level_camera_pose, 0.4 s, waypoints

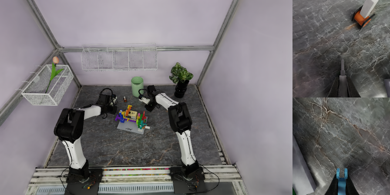R 16 844 573, -30 93 19, 57 1 82, 14. L -258 854 577, 20 81 55, 95 -2 -31, 10. Camera 878, 0 77 63, 100 0 0
R504711393470593519557501582014 L435713394520581555595498469010

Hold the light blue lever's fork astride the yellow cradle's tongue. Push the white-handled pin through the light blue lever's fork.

R504706393469593521557500582000 L435708395519579558595500469000
